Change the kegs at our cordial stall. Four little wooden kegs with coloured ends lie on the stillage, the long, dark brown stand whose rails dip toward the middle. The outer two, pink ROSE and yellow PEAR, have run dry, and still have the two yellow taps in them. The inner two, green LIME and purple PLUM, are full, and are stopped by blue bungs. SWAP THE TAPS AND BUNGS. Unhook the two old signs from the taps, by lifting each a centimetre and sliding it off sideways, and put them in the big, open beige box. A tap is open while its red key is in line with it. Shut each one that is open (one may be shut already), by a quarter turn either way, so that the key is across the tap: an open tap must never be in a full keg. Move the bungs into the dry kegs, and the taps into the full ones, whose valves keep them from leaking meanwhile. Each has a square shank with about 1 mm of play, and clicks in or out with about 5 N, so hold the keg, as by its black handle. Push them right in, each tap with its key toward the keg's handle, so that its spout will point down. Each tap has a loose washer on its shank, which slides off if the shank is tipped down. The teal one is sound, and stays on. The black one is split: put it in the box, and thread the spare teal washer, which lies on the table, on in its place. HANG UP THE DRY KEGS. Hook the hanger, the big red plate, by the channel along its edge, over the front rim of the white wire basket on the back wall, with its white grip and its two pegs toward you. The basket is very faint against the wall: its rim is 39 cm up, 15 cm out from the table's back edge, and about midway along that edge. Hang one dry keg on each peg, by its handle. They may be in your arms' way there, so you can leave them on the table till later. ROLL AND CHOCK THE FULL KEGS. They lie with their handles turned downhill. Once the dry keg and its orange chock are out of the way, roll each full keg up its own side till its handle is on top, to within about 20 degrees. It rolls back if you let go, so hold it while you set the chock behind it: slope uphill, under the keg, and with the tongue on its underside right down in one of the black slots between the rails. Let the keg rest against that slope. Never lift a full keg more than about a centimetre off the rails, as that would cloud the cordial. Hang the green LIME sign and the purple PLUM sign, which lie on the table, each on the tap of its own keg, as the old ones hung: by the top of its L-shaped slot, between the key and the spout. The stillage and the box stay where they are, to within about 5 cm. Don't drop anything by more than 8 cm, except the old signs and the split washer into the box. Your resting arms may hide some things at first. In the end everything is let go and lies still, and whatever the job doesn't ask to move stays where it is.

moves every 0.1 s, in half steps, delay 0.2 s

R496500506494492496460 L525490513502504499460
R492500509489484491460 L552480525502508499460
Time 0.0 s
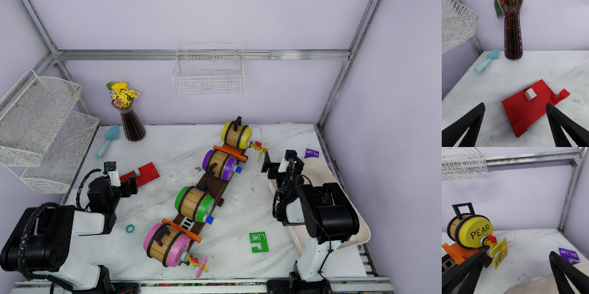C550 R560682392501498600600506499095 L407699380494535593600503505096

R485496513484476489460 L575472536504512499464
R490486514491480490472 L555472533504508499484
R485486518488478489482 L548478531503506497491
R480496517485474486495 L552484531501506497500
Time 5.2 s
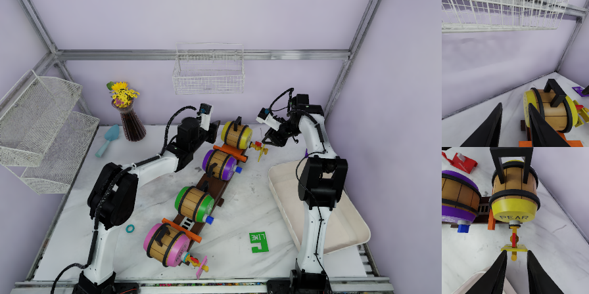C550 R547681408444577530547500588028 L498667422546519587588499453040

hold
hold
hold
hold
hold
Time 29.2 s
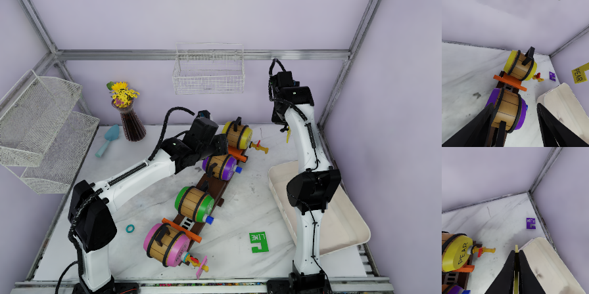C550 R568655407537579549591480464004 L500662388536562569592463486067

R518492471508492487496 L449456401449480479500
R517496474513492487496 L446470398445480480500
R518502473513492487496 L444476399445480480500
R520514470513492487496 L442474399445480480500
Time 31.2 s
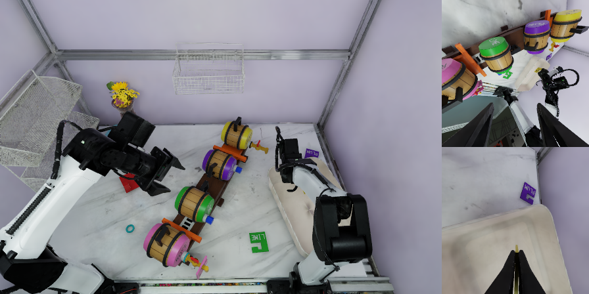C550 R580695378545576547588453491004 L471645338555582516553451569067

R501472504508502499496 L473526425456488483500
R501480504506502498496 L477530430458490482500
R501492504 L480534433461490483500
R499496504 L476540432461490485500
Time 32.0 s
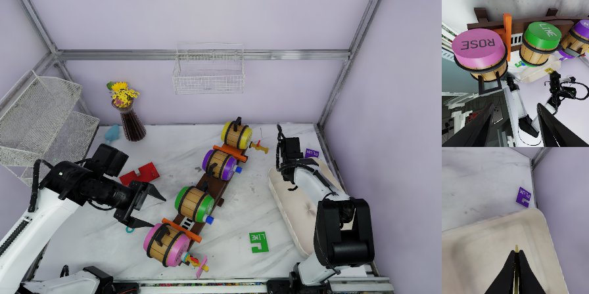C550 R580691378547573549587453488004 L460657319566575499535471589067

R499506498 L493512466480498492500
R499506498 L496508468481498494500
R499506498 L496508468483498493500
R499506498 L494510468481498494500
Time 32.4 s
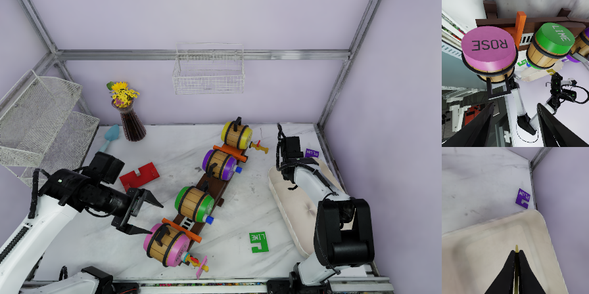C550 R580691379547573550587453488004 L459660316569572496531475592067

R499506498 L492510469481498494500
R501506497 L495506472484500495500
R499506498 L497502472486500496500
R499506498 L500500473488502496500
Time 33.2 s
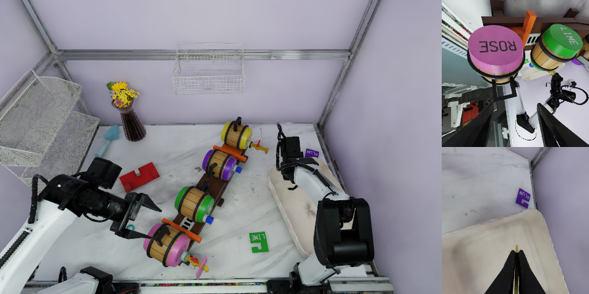C550 R580691379547573550587453488004 L458662314572569494528478593067

L499500484491502499500
L499500490494500500500
L498500494
L499502498
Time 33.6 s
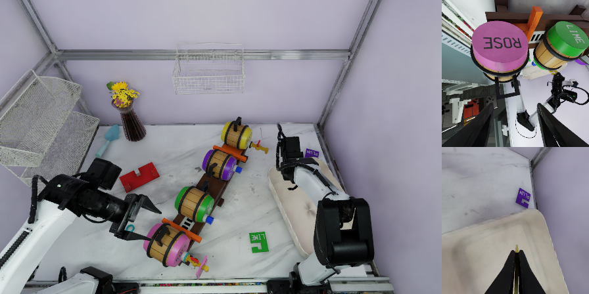C550 R580691379547573549587453488004 L458662312572568492529481594067

hold
hold
hold
R499502498500498500526
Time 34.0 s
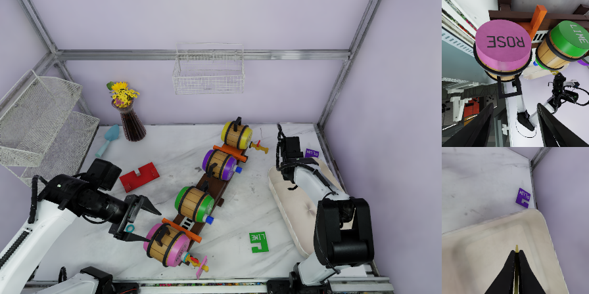C550 R580691379547573549587453488004 L458662312572568491529482594067

R499502498500498500526
R499502498500498500519
hold
R499496503
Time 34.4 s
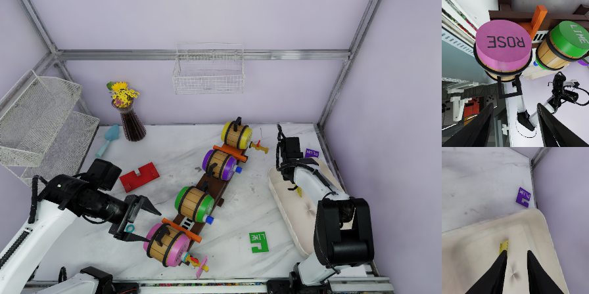C550 R580691378547574549587453488029 L458662312572568490529483594067

R499496503
R499496503
R499496503
R475492483499492504500
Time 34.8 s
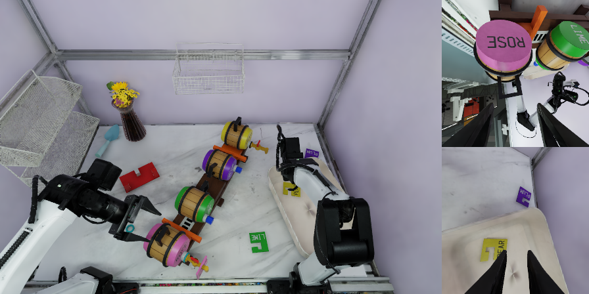C550 R580692378547574549587452489029 L458662312572568490529483594067

R452488463498484507500
R436484445495478510500
R445488455494480508500
R446492452490480509500
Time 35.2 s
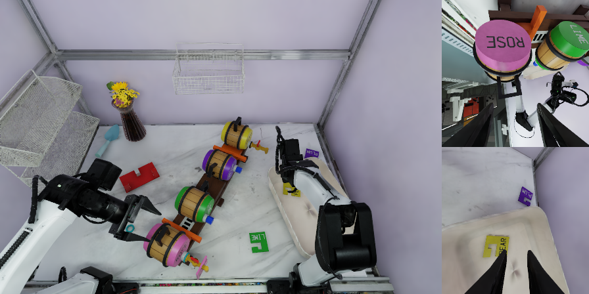C550 R576690374542574552589454493029 L458662312572568491529483594067

R445498447488480508500
R432496434486476509500
R447494448488482508500
R451494447488482508500
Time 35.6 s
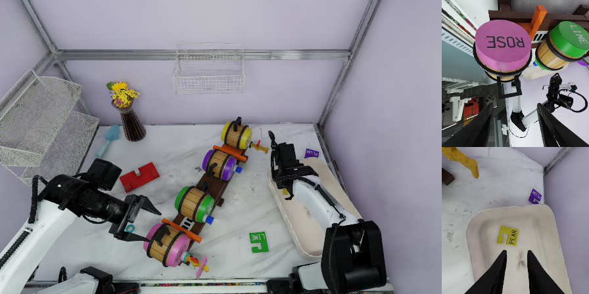C550 R568687369535576555590457502029 L458662312572568491529483594067

R448494443486482509500
R434488433487478511500
R451492447488484508500
R454492443488486508500
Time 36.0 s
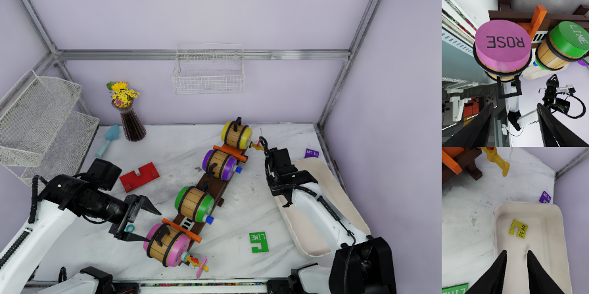C550 R559684362525579556590460515029 L458662312572568491529483594067

R452490442486484509500
R436482435487480511500
R454482450490486509500
R453476452490488509500
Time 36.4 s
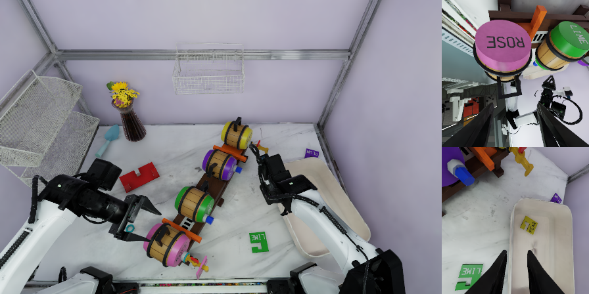C550 R551683354517582555589464527029 L458662312572568491529483594067

R449474447490486509500
R436468439491480511500
R455474452493488511500
R459476450490488509500
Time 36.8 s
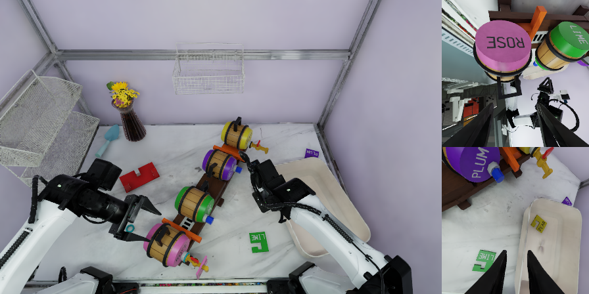C550 R540679345506584554586469540029 L458662312572568491529483594067

R453478446490488509500
R437474436489480510500
R455478452490488509500
R459480450490490509500
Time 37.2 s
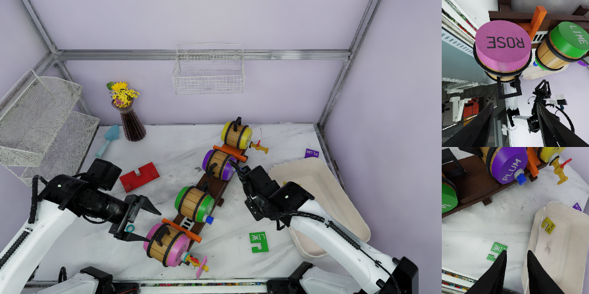C550 R533677339498586552583473548029 L458662312572568491529483594067

R453482446490488509500
R438480434490480509500
R455480454492488509500
R458486455490490508500
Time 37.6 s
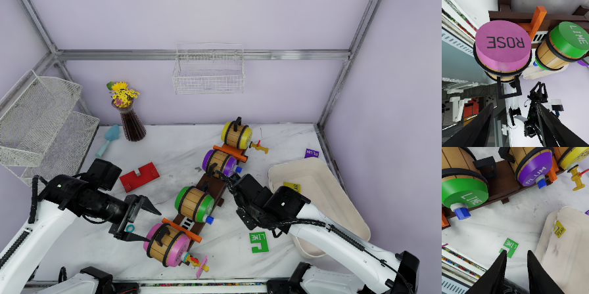C550 R523674329488587548577478560029 L458662312572568491529483594067

R452490450490488508500
R435492437488480508500
R453494452490486508500
R454496456490488508500
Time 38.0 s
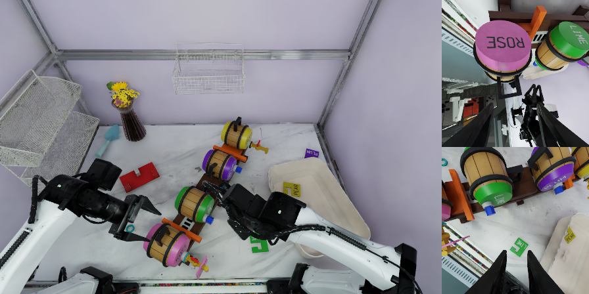C550 R514673322479588544571483568029 L458662312572568491529483594067

R448500452490486508500
R432502440490480509500
R443498455492488509500
R443500460493488511500
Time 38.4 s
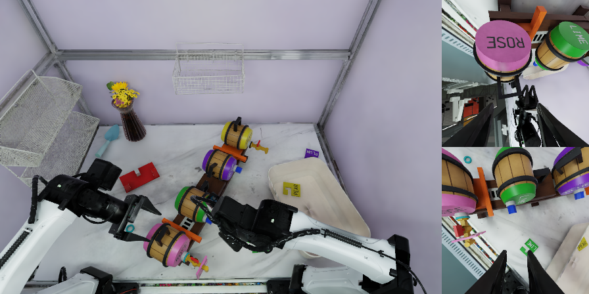C550 R508674315474589538565486575029 L458662312572568491529483594067

R440504457492486513500
R431510449492482513500
R444510457491486511500
R452518463492490509500
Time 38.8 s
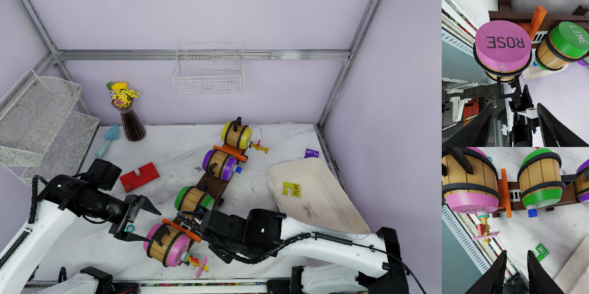C550 R500675308467588533558491581029 L458662312572568491529483594067

R460520469494492506500
R462522468493492504500
R466520473493492504500
R472518478493494504500
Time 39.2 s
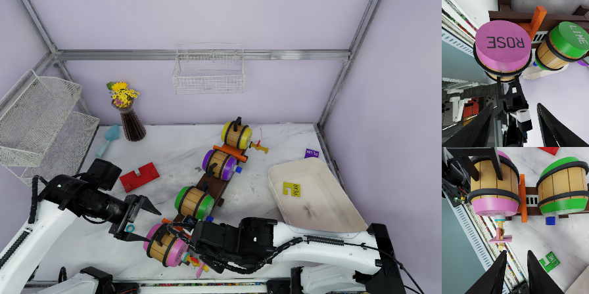C550 R493677302461588528552495586029 L458662312572568491529483594067

R477516480494496502500
R479514480496496501500
R481516481496496499500
R484514482496496501500
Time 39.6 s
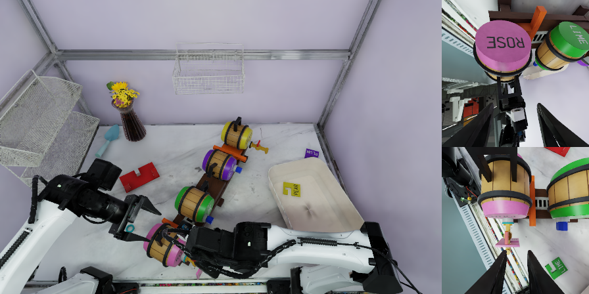C550 R489679299458587526548497587029 L458662312572568491529483594067

R484516484494496500500
R487514485
R490510489
R495508491
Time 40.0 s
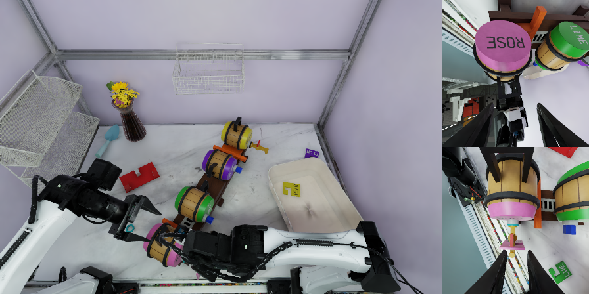C550 R487680298457587524546499589029 L458662312572568491529483594067

R496508493
R498508492
R498508492
R498506494
R499504496
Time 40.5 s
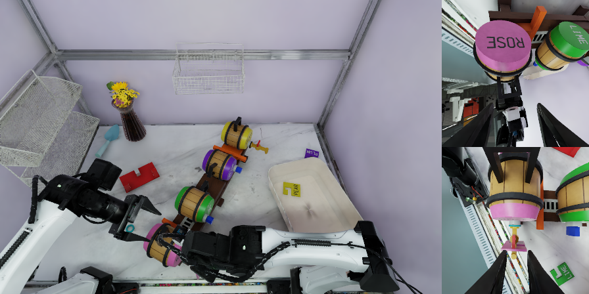C550 R487681297456587523546500589029 L458662312572568491529483594067

hold
hold
hold
hold
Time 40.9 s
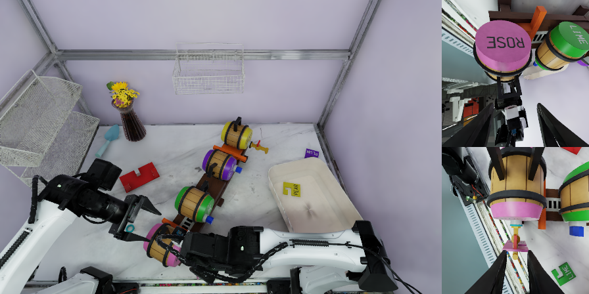C550 R486681296457588522546500589029 L458662312572568491529483594067

R492514502 L508510493495508504500
R485528505503500501500 L517520488488514508500
R487528504 L516520491488512508500
R485528505 L516522491488512508500
R481520506 L513520494488510508500
R479522507 L513518489490512508500
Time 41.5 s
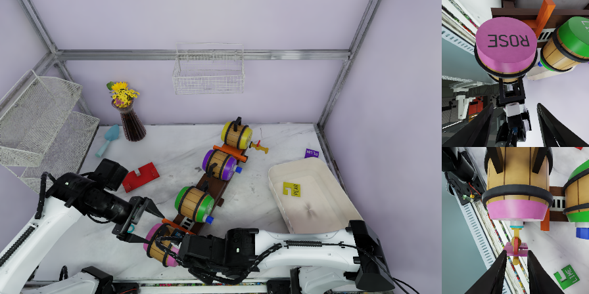C550 R485685296458588522546500589029 L460665311570570484534487593067

R485520507 L510516492490508508500
R492510507 L510514492492508507500
R494502506 L510512492492508507500
R497500505 L510514492490508508500
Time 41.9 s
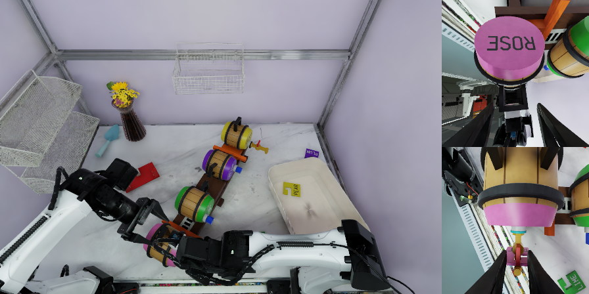C550 R483689296457588522546500589029 L462667310567571477539493592067

R499500504 L510514492490508508500
R500502506 L511512494490508508500
R502502506 L509506495493506504500
R502502506 L505502496495504504500
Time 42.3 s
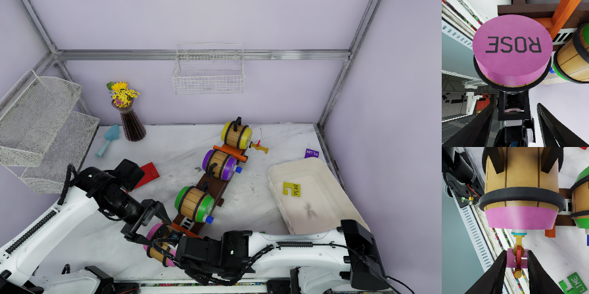C550 R482688297456587522546501589029 L464670308563572471544498590067

hold
hold
hold
hold
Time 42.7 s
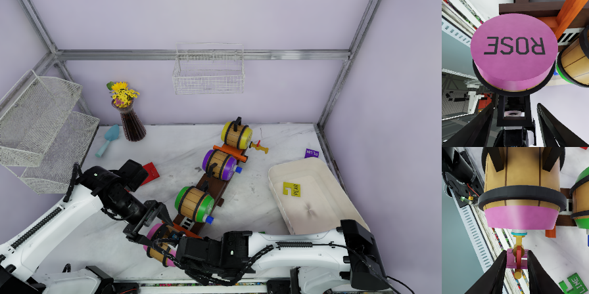C550 R482689297456587522546500589029 L464671308562572469545500589067

hold
hold
hold
hold
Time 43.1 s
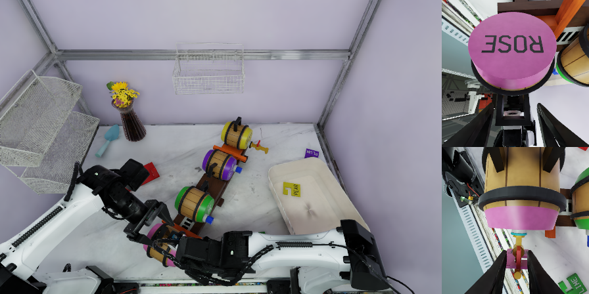C550 R482689297456587522545500589029 L465670308562572469545500589067

hold
R500498500498502501470 L500500500500500500460
R500498500498502501470 L500500500500500500460
R499498498498502501489 L500500500500500500460
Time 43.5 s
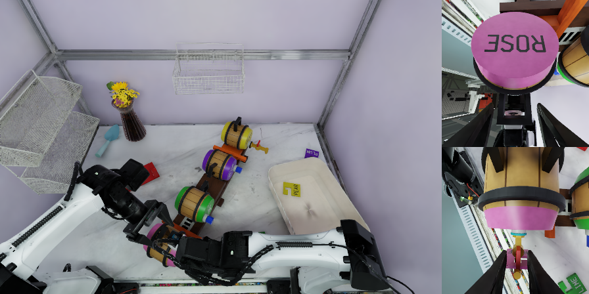C550 R482689297456587522545500589020 L464670308561572468545501589058

L501500502502500499460
L501500502502500499460
L501500502502500499460
hold
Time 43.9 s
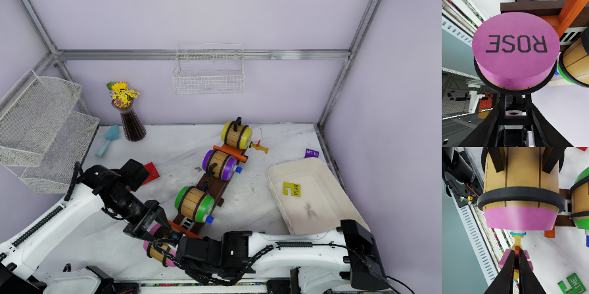C550 R482689297457587523545500589005 L464670308561572468545501589044

hold
hold
hold
R499500498500486500496
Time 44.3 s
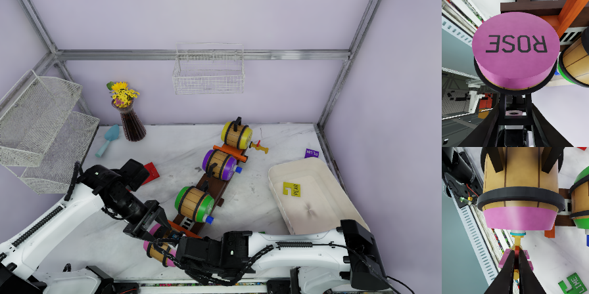C550 R482689297457587523546500589005 L464670308561572468545501589044

R499500498500472500496
R499498498500460500496
R499500496501454502496
R498500492503448501495
